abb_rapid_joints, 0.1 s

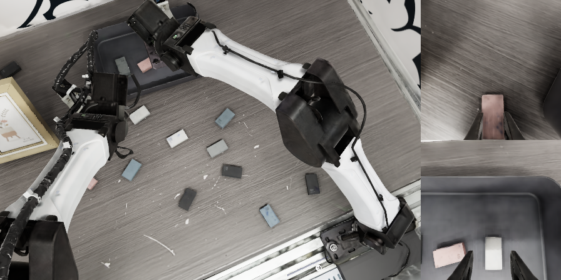R joints 28 141 120 -39 18 27, 551 -76 54, 56 -5 -83, -8 -100 1, 40. L joints -27 127 87 -27 -28 -49, 464 143 17, 49 27 -83, 45 -89 -2, 21. Camera 147 -5 760, 22 -10 -97, -40 -92 0
T_ROB_R: MoveAbsJ [27.9,141.4,119.8,-38.6,17.7,27.4], vmax, fine, tool0;
T_ROB_R: g_MoveTo 39.5;
T_ROB_L: MoveAbsJ [-26.8,127.5,86.7,-26.5,-28.4,-49.0], vmax, fine, tool0;
T_ROB_L: g_MoveTo 21.1;

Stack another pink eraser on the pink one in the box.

T_ROB_R: MoveAbsJ [29.1,134.9,116.5,-41.6,18.1,27.4], vmax, fine, tool0;
T_ROB_R: g_MoveTo 40.7;
T_ROB_L: MoveAbsJ [-26.8,126.0,88.3,-29.1,-28.4,-49.0], vmax, fine, tool0;
T_ROB_L: g_MoveTo 14.1;
